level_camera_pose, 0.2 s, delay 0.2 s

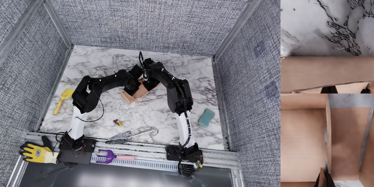R 80 900 508, -4 100 5, 81 0 59, 6. L -21 900 490, 19 96 19, 66 -27 70, 0. Camera 915, 1 89 46, 100 -2 0
R520725377496600505581500559006 L495725372519596519566473570000

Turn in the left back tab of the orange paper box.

R519719379482596523580500560000 L492731369513598513567482572000
